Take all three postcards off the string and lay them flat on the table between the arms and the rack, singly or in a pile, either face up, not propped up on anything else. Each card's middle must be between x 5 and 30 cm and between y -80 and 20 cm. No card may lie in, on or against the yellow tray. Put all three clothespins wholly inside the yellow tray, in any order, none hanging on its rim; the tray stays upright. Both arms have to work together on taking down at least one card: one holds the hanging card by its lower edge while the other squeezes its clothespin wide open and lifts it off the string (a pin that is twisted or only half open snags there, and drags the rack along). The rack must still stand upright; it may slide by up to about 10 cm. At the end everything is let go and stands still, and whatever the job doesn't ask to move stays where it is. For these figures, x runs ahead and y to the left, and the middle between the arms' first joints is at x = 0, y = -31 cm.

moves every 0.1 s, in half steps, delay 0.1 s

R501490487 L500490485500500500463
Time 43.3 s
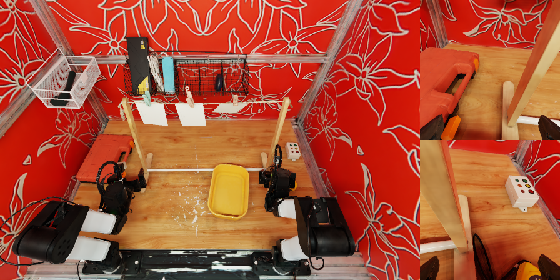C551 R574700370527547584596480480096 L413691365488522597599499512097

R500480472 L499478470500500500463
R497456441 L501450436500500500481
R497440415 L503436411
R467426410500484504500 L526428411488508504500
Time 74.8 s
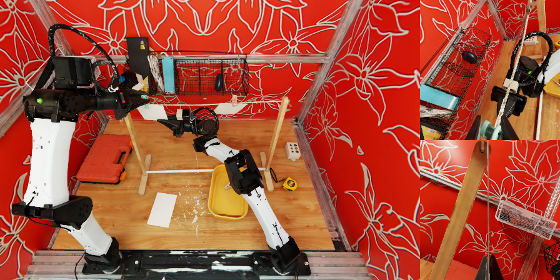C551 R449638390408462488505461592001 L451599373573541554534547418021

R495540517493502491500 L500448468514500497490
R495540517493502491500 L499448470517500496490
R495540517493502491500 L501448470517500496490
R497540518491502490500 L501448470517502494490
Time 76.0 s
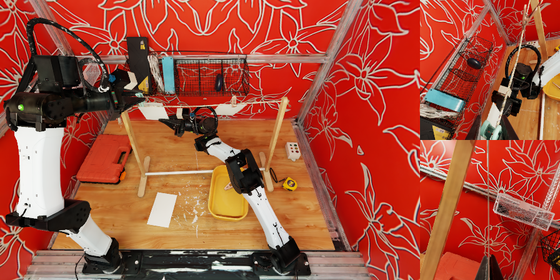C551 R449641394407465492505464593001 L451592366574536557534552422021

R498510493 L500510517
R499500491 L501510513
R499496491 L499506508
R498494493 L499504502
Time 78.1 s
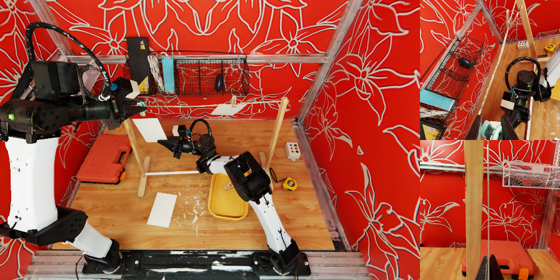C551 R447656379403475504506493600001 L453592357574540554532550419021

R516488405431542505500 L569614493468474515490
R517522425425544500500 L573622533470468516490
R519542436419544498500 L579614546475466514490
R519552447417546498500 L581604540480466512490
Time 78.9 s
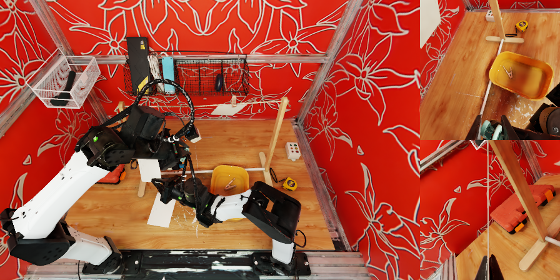C551 R447669339411506545539560570001 L484630343559569541532527409021

R526574450415546497500 L602622525478472513490
R528578446413546496500 L603628521476472512490
R526580444413546496500 L607630518476472512490
R523582447419544498500 L600634518476474512490
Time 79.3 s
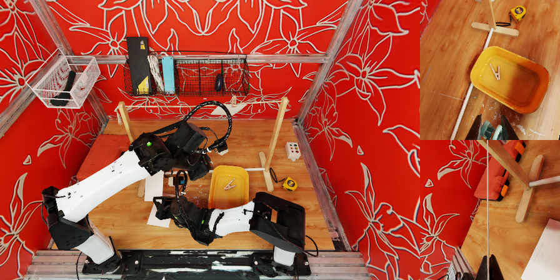C551 R448683327421533551553578533001 L501650343551579534537516408021

R516582448426542501500 L594630518479476511490
R511586468445536504500 L576622519482478508490
R507598481460528504500 L563618520485478505490
R504588495475522503500 L541618521488480504490
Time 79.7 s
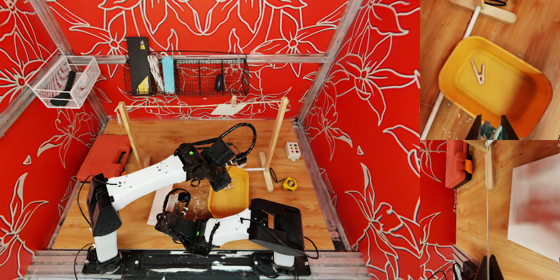C551 R450697316430553548559581497001 L514673343541587526542507410021

R504568501485516505500 L527626519488484504490
R498528506492512510500 L513636516486486508490
R494502509497508512500 L507640516488488508490
R494492509500506511500 L506618513489490506490
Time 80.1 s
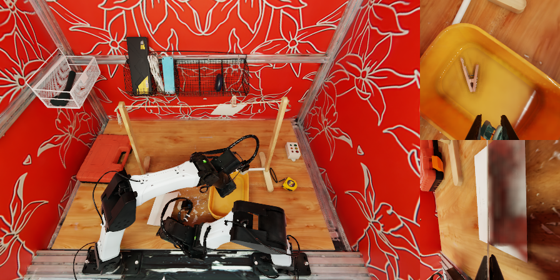C551 R452709315434559547560579486001 L518690345537590523548503412021

R497494507502506507500 L501596513491492505490
R500496506500506504500 L503560514495492502490
R500498506500506504500 L499538514497494501490
R500498506 L496528511499494504490
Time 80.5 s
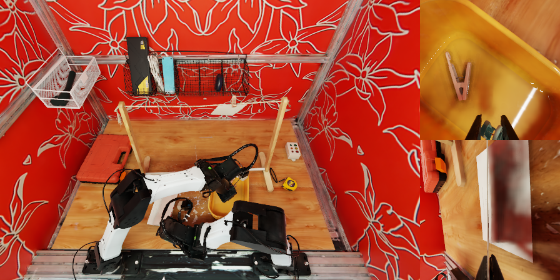C551 R451708315433557548558580485001 L519702345536591520549500413021

R500500504 L490528509498494506490
L488528508497494507490
L488530508497494507490
L489528506497496507490
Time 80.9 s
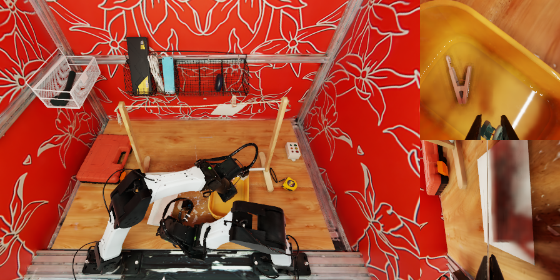C551 R451708316433556549557581484001 L520702345537591520550499413021

L490522505498496506490
L493510502
hold
hold
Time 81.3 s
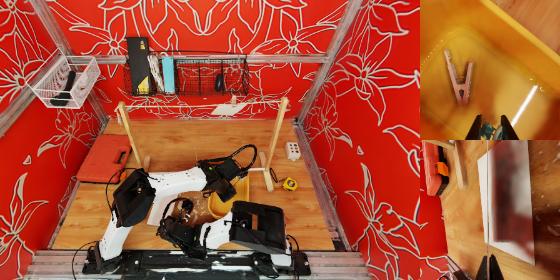C551 R451708316433556549556581484001 L519705346535592519551499414021

hold
R500500500500498500522 L498498499501500503530
R500500500500498500522 L498498499501500503530
R500500500500498500515 L498498499501500503519
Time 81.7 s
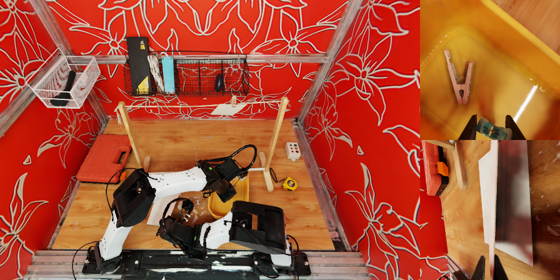C551 R451708316433556549557581484014 L519705346535592519551499414040

hold
hold
hold
L504496500
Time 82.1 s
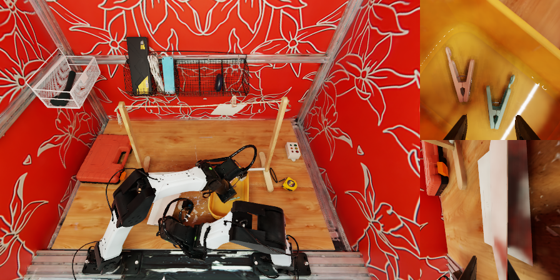C551 R451708316433556549556581484021 L518705346533592520551500414050

L504496500
L506496500
L506496502
L506496502
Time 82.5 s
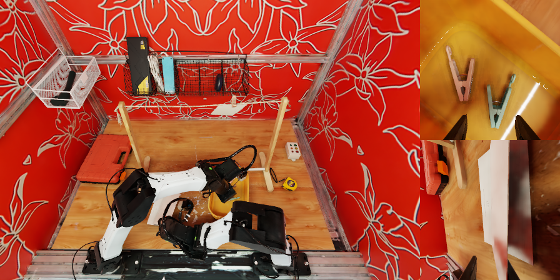C551 R451708316433556549557581485021 L518705346533592520552500414050

L504498501
hold
hold
hold
R513498490 L502484501500500500490
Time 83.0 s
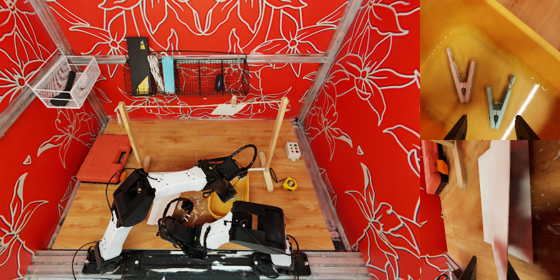C551 R451708316433556548557581485021 L518705346534592520552500414050

R526496478 L502468501501500498490
R548486459 L499426502501502498494
R558462445 L495396502501502496500
R545400457503506510500 L483364517515506482500
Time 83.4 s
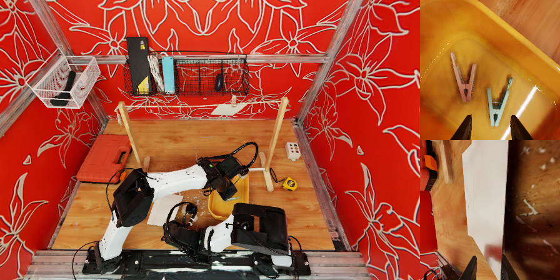C551 R457712311434559546561578486021 L520700347534592520552500414040

R533358481503508508500 L469350529530512469500
R542336514513508499500 L453352544545516457500
R557338535522504487500 L457358560555518447500
R583358552534500473500 L468370569562522441500
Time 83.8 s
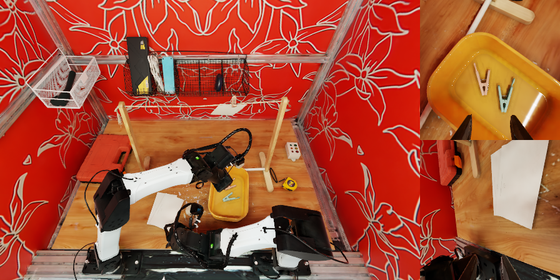C551 R462690306430553547555583489021 L514683351545584530549505413040

R602378562543498461500 L481374570566526436500
R614388566550496455500 L488368568569528433500
R614386564552492454500 L490354565573530430500
R611380567552490454500 L489340560575530429500
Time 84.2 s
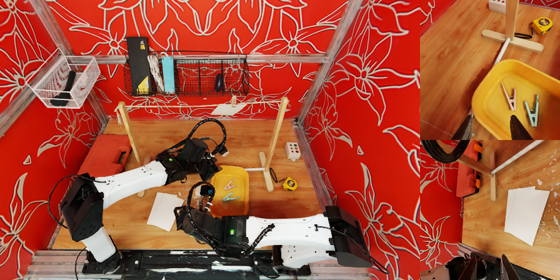C551 R474669315434551556564577505021 L506673362566561545546514413040

R611374567552490456500 L485330554578532427500
R608374568552488456500 L483334543576530431500
R605378565549484457500 L481342533574530437500
R602380564549482457500 L486368514563526449500
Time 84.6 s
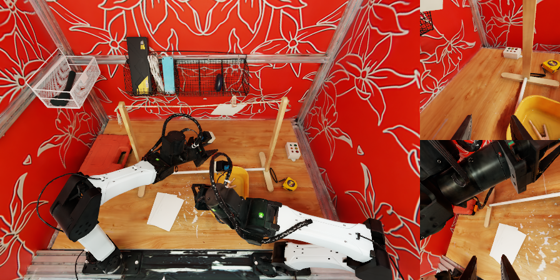C551 R491649328442545568575561524021 L502657375582524551546525415040

R594380561547480458500 L490402503551524462500
R589378559546476460500 L496442488533518476500
R582378558545474462500 L498466482521514485500
R579378557545472462500 L498478482514510491500
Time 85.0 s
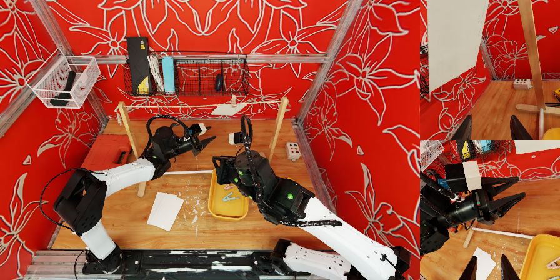C551 R508630342449539576584539537021 L501645379588498547545535418040

R571380556545470462500 L495488485509506495500
R558390549540468464500 L496498488505506498500
R549398541538468468500 L495502490
R529418520529470475500 L495498491
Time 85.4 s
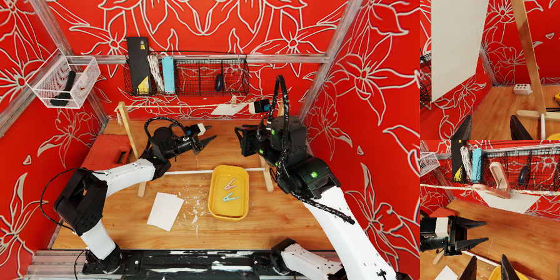C551 R522613356452532582588518544021 L502643378589495545544537418040

R515436506524472482500 L495496496
R497460490514478491500 L496494499
R492474482509482495500 L497494497
R493480480504488500500 L498496499
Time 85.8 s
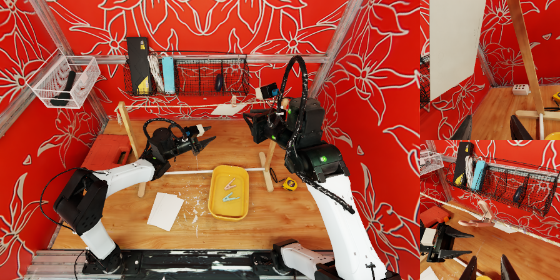C551 R528604362448528581584501554021 L501643377590494543542538418040

R496478483504492501500
R500476485503496503500 L498496499
R499476487 L498496499
R501480487 L498496499
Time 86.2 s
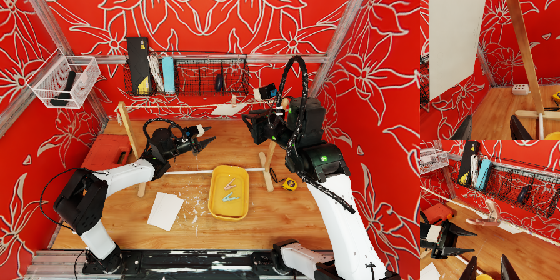C551 R527604361445528579582500557021 L501643377590494543542538418040

R501488492 L498496499
R502496494 L498496499
R501496496 L498496499
R501496496 L498496499
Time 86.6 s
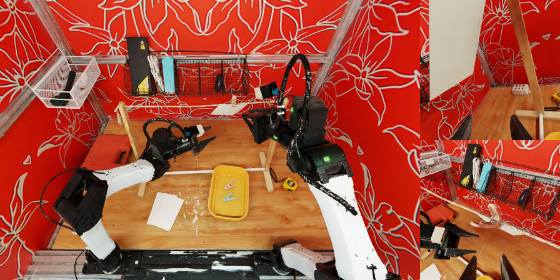C551 R527602360444527578582500558021 L501643377590494543542538418040

R501496496 L498496499
R501496496 L498496499
R501496498
hold
hold
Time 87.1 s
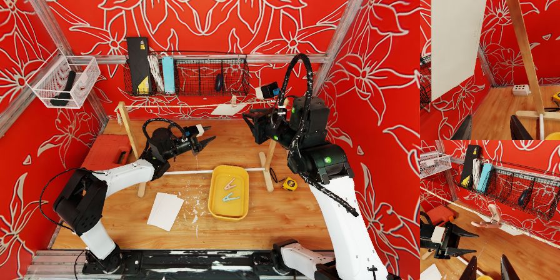C551 R527602359444526579582501558021 L501642377590493543542538418040

hold
hold
hold
R498498506514490492538 L503504508502506501500
R494496510527482487538 L506506517506514500500
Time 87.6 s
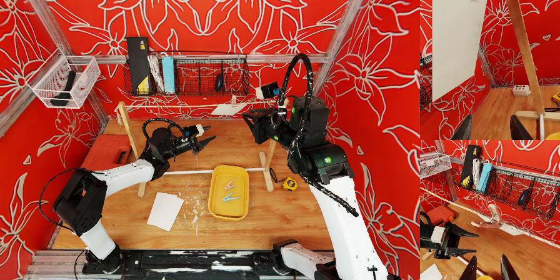C551 R527602359444526579582501558030 L501642377590493543542538418040

R488494519546468477520 L515508538514534501500
R480496522557456469500 L525512557523550502500
R475492527568448464500 L534508567526564504500
R471488525573442462500 L537506560530572505500
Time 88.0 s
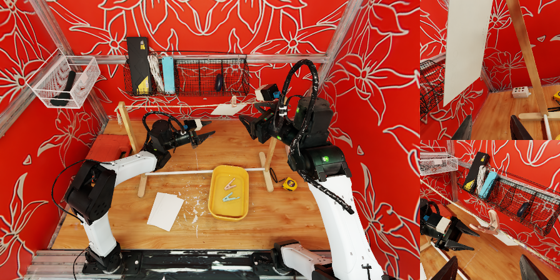C551 R527601362437518576574483565059 L501643386595491531532542415040

R470494522568446464500 L540480531527566502500
R471500519560450468500 L536466508520556499500
R477504508541464477500 L530468478507542498500
R484506502527478487500 L526472467501530496500
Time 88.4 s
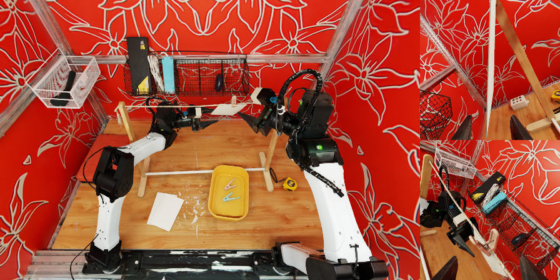C551 R525598366423508563553453570059 L505636394599487502509555417040

R490508498514486492500 L518498475496518499500
R493510502509492495500 L517510490494512500500
R496516505503496497500 L517516496494508500500
R499518508 L517518500496506500500
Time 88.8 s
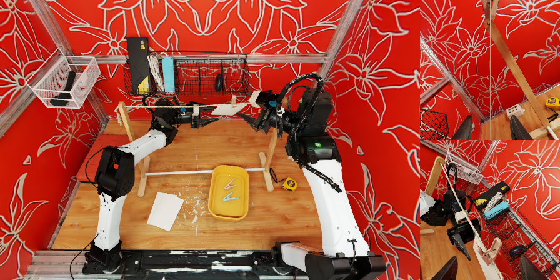C551 R523597365419505558546444569059 L506632391599485494504556417040

R499518508 L516518502496504500500
R500514506 L518522503496504500500
R500508504 L516520504
R500506504 L509516504
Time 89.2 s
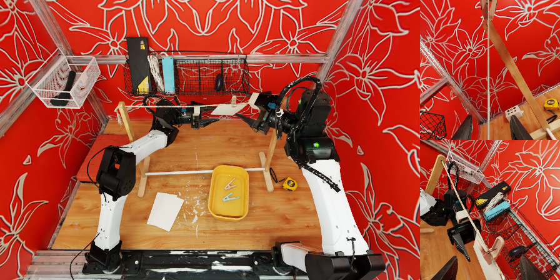C551 R523598366418505558545443569059 L507633391599485493502556417040

R501506503 L504504501
R501504503 L498496499
L498492499
L498494499
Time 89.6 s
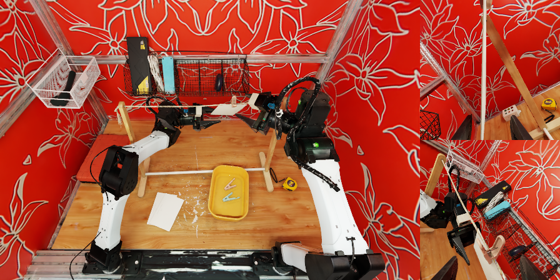C551 R523599366418506558545444569059 L508635391599485492501554416040

L498496499
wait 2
R491502507499490491500 L499496502500500500460
R484504513500482485500 L499496502500498500460
R473506519499472474500 L499494504500498500484
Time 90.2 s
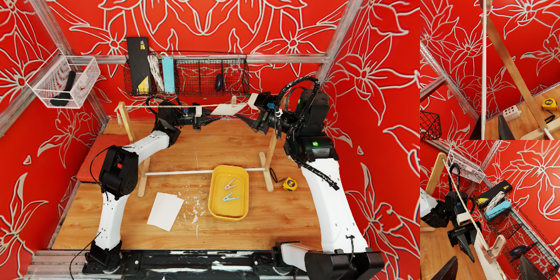C551 R522600367417507556543443570059 L508634391599485493502554416008

R467506513501464470500 L499498504
R466508504502462468500
R467516496499462470500 L501496503
R473520481495470479500 L501496503
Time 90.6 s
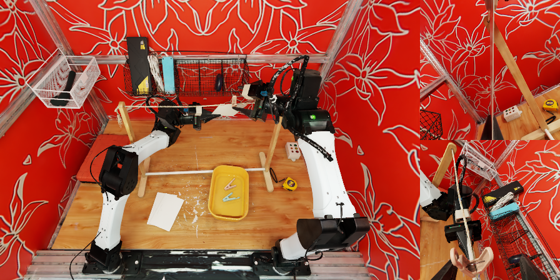C551 R520599374413516547527437573059 L508634392599485493502554416000

R482518474494480487500 L501496503
R490516470494488493500
R491502473496490499500
R491494479498492499500
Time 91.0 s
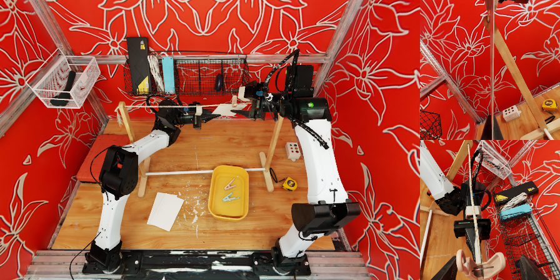C551 R518602375411525538514437576059 L508634392599485493502554416000

R490490481499494502500
R491492486
R493498491
R498498493
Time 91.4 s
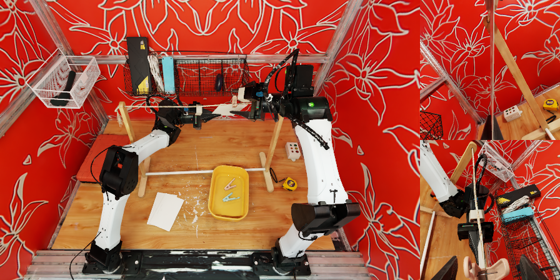C551 R517601373410525535512437576059 L508634392599485493502554416000

R500500496
hold
hold
hold
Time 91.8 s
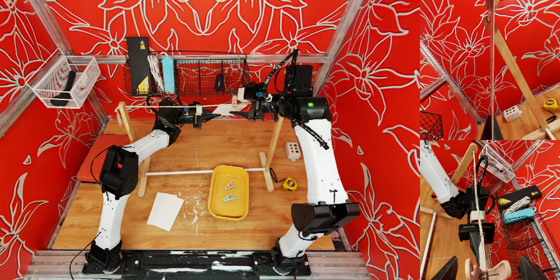C551 R516602373410525535512437577059 L508634392599485493502555416000

R501496496
R501494496
R501494498
hold
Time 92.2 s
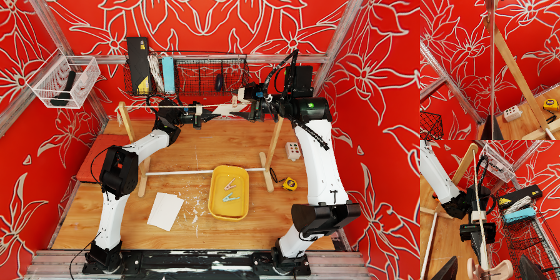C551 R516601372410525535512438577059 L508634392599485492502555416000

hold
hold
hold
R500502500501500498460
R501504498501500498460
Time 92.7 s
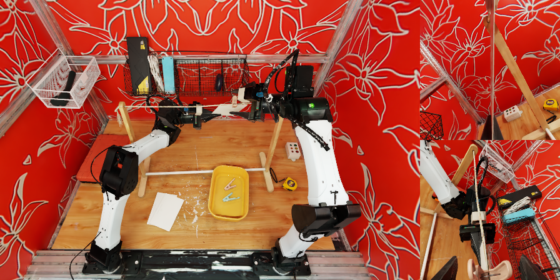C551 R516601372410525535512437577050 L508634392599485493502555416000

R501504498501500498472
R501506498501500498491
R501506498501500498493
R500506500501500498494
